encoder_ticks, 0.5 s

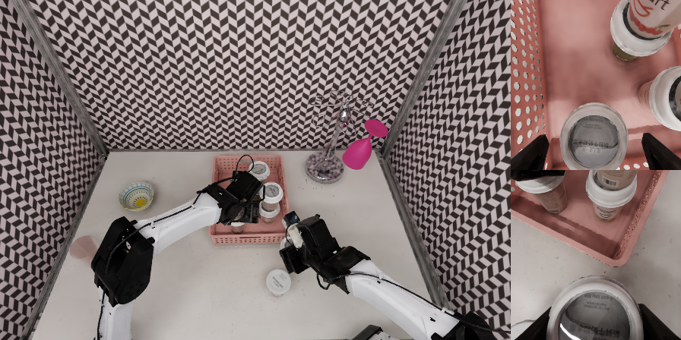R joints 32 66 38 -23 1 1, 264 -144 99, 53 31 -79, 50 -87 0, 72. L joints -43 115 93 -43 -19 -34, 390 19 99, 51 -3 -86, -7 -100 -1, 85. Camera -104 -26 884, 64 -1 -76, -1 -100 1
2412,2802,2475,1790,2063,2064,72,1559,3362,3103,1564,1833,1664,85

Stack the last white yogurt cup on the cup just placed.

2448,2877,2742,1587,2090,2097,68,1551,3122,2888,1566,1905,1813,86
